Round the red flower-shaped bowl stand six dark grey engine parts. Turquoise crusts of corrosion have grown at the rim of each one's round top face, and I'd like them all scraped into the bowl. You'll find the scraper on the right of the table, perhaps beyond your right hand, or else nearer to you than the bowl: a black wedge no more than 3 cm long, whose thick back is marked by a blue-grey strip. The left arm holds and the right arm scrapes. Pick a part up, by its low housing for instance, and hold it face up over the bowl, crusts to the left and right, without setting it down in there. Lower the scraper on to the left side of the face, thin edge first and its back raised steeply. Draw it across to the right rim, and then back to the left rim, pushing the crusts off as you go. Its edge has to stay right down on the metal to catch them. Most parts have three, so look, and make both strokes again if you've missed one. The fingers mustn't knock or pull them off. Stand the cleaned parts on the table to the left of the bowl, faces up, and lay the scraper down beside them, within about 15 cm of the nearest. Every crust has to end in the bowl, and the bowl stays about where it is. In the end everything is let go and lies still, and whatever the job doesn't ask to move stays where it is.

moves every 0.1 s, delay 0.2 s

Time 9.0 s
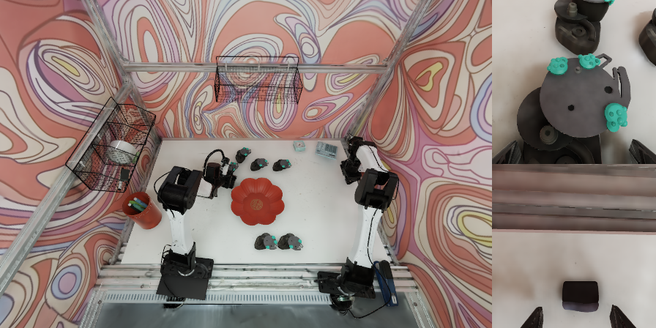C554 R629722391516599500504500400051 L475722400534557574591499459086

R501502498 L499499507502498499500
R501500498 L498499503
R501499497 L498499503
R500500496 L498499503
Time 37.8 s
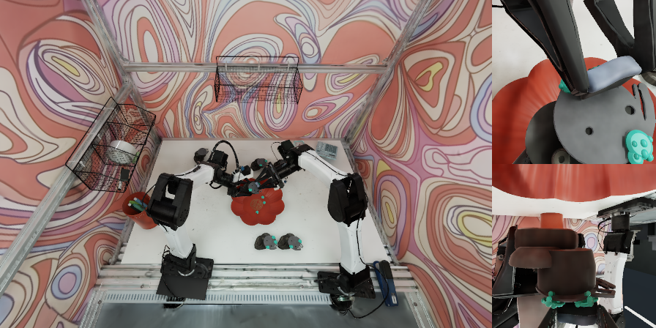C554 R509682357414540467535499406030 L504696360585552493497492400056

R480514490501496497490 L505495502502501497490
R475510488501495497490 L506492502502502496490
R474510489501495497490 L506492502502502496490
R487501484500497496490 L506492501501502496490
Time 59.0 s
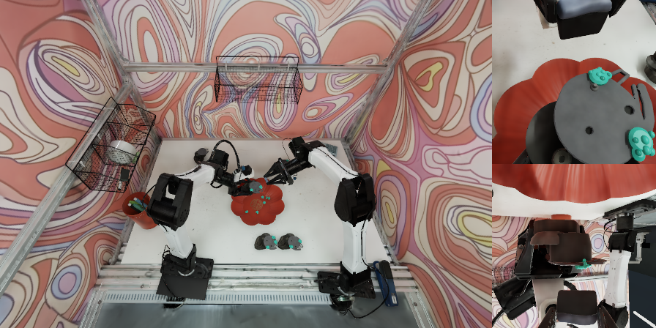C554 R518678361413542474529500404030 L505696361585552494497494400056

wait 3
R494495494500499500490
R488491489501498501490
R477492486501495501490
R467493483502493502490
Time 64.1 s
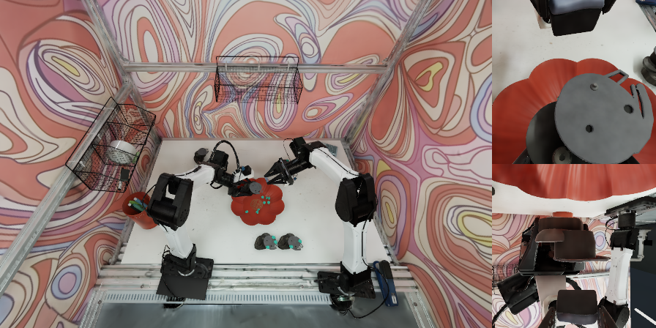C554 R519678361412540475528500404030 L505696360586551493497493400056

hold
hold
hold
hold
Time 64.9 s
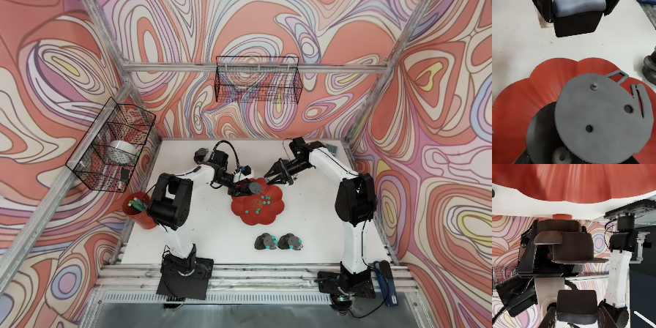C554 R519678361413541474528500404030 L503696361586552495498494400056

L432519521502477498490
L433517522504476498490
L437519522507476498490
L438521524508476498490
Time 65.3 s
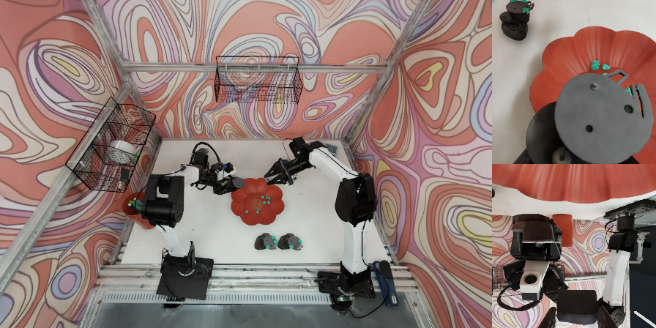C554 R519678361413541474528500404030 L483702370584552514520494402056

L449533518505481498490
L460543514502485498490
L479543505500492498490
L492536499499496498490
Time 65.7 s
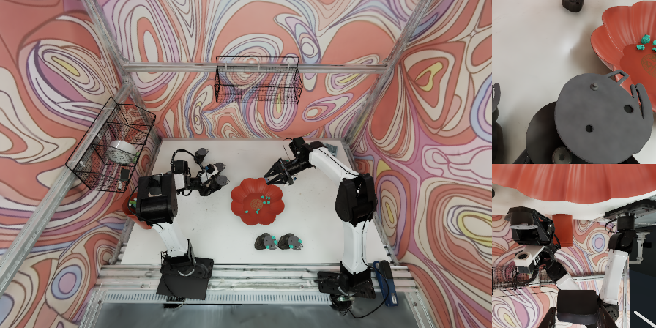C554 R519678361413541474528500404030 L463711377578551537544498410056

L498518500
L499505502
hold
hold
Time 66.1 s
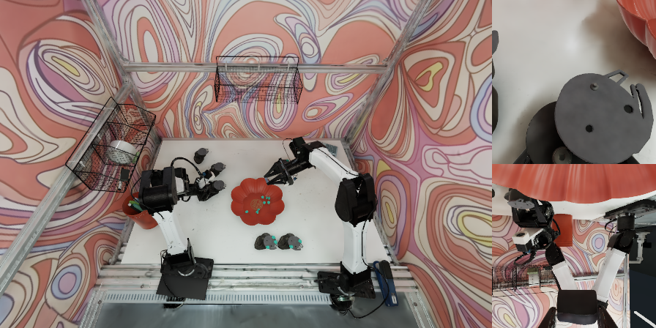C554 R519678361413541474528500404030 L460721378577551539547496412056

L500501498
L500501497
L500501497
L500501497
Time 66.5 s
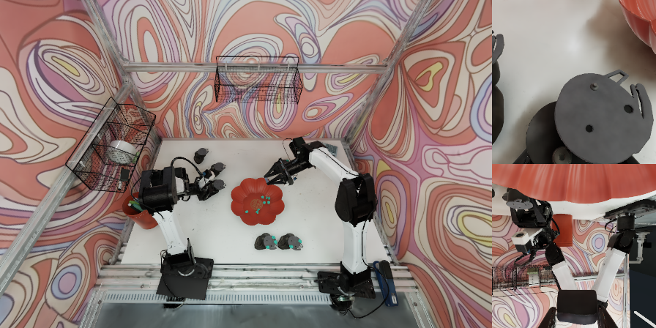C554 R519678361413541474528500404030 L460721379576551540548497412056

hold
hold
hold
hold
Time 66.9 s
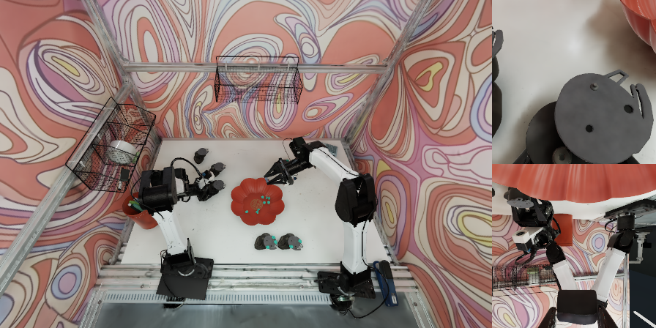C554 R519678361413541475528501404030 L459722378576551540549496413056

L501499499
hold
hold
hold
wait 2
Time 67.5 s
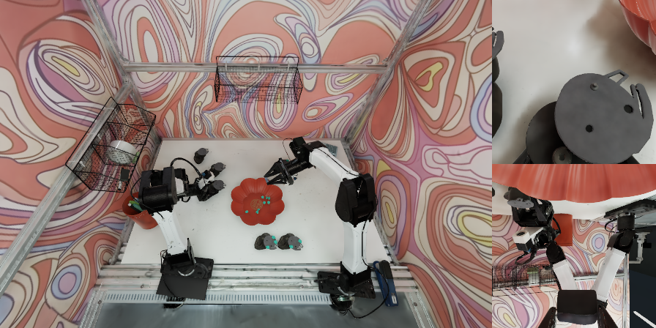C554 R519678361413541475528501404030 L459721378577550540549496413056

L500500499500500500530
L500500499500500500530
L496491488497501499526
L490485477492501500500
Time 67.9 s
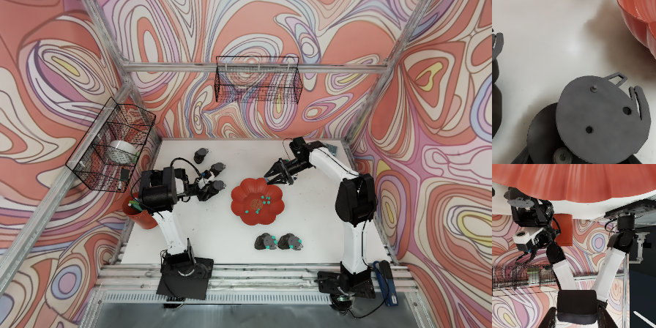C554 R519678361413541475528501404030 L460721378577549540548496413059

L481461482494499502500
L475440491498498504500
L498437508501500505500
L523446515500502505500
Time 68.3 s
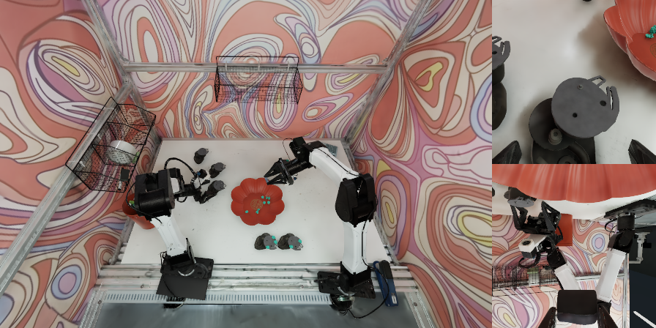C554 R519678361413541475528501404030 L456713375579547540549493413085

L553475518495505504500
L566494522492505504500
L565505530492503506500
L561509538494501507500
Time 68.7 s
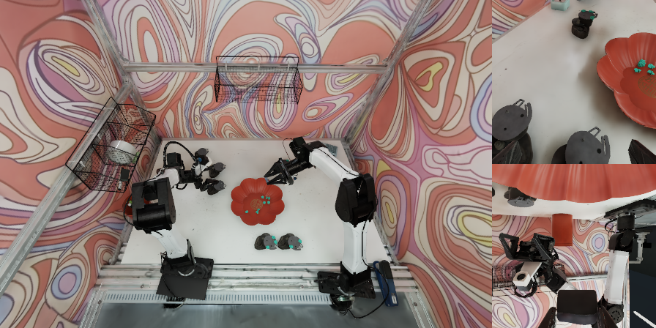C554 R519678361413541475528501404030 L465694379581545537542500409085

L559511543496499508500
L559511544497499508500
L560509545499499508500
L561510546500499508500
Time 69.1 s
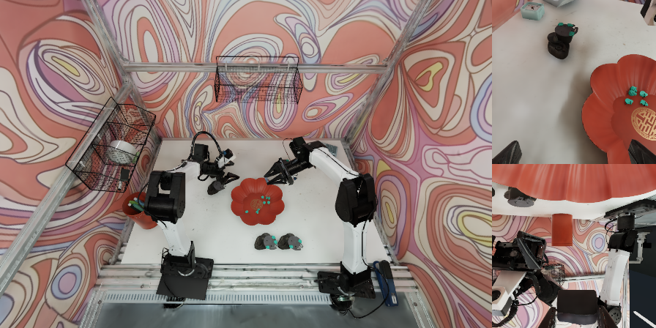C554 R519678361413541475528501404030 L487694385584547526532495405085

L561515545500499508500
L562520544500499507500
L561528542499499507500
L560535540499499508500
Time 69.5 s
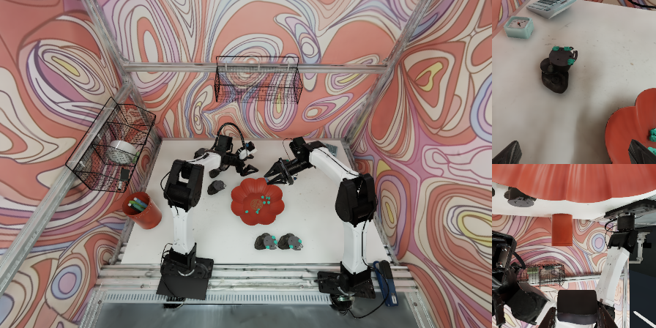C554 R519678361413541475528501404030 L513695397586548518523496403085

L550535534499498508500
L541534529499496507500
L521525518499495507500
L508518513499494507500
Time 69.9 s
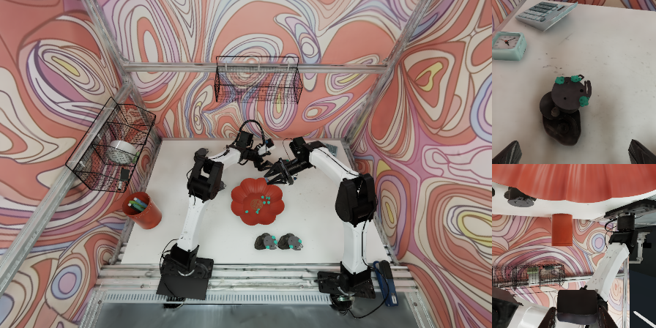C554 R519678361413541475528501404030 L534702407586549513516498401085

L499513509500493507500
L499511509500494506500
L498512509500494506500
L498512509501494506500
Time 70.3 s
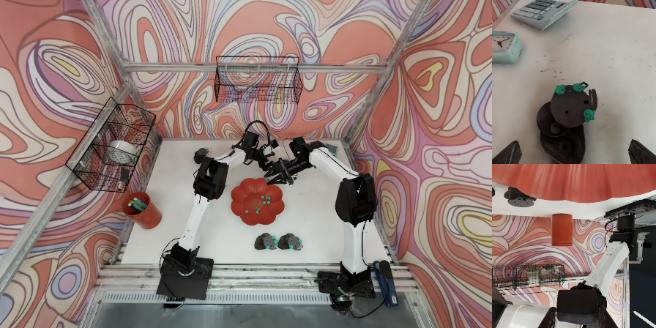C554 R519678361413541475528501404030 L538705409586550512516497401085

L498511508501495505500
L499511505500496505500
L500507503500497503500
L501503502
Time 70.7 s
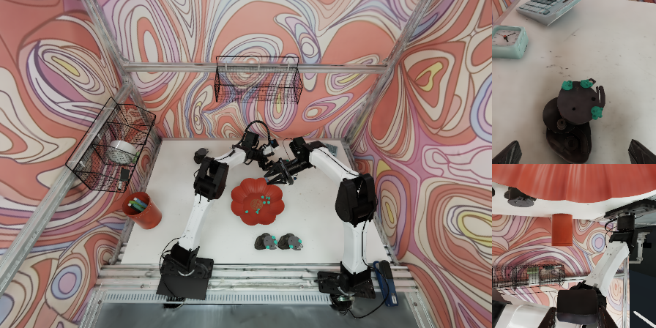C554 R519678361413541475528501404030 L537706410584552515519498402085

hold
hold
hold
hold
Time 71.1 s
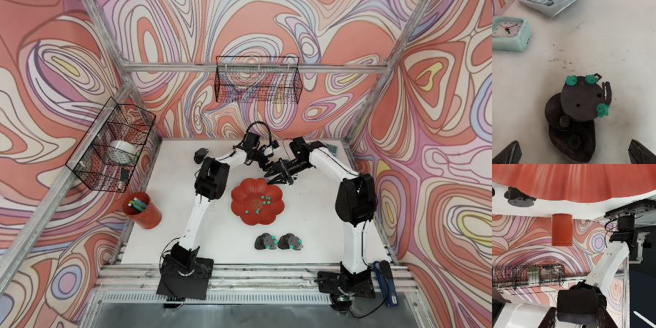C554 R519678361413541475528501404030 L537708411582554517522498402085

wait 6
L505505502501499499500
L509512504502498499500
L516525504
L519537502500498501500
L518538502
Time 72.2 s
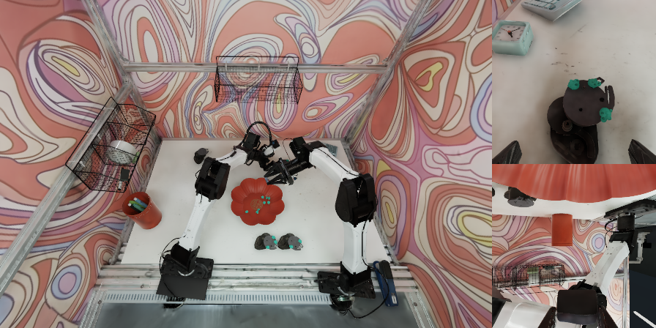C554 R519678361413541475528501404030 L538708412583553518522499403085

L515529504
L511515507
L508506509503498499500
L505502508
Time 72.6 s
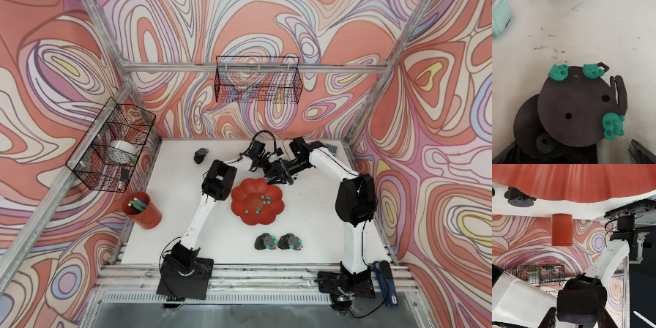C554 R519678361413541475528501404030 L544721410582555517522496403085

L503502505
L501503503
L501502502
L501502502
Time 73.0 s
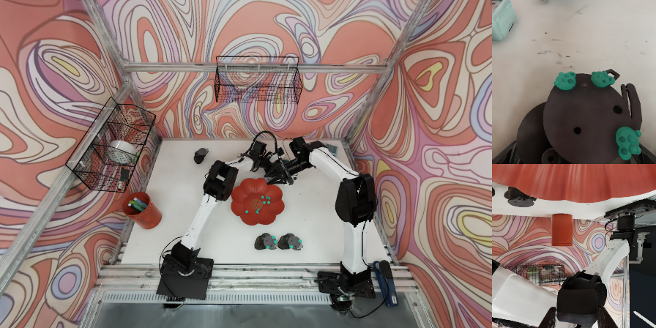C554 R519678361413541475528501404030 L546722412583553518523498403085

L500502501
L500502501
hold
hold
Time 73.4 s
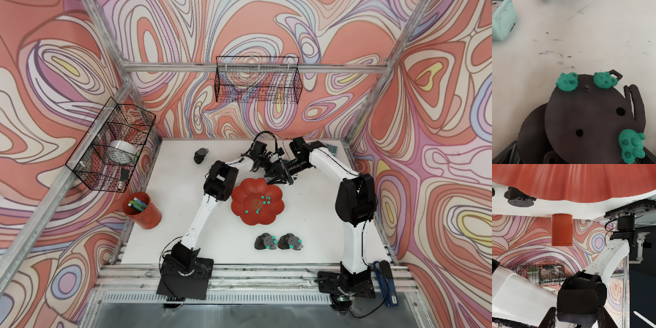C554 R519678361413541475528501404030 L546722412582553519523499403085

hold
hold
L500502500499500500460
L500503500499500500460
L500503500499500501460
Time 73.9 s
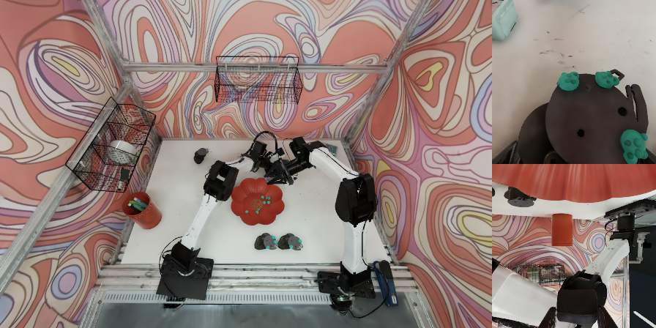C554 R519678361413541475528501404030 L546722412582554520524499403076

L500502498499501500460
L500502497499501500460
L500502497499501500460
L504463500504502496490
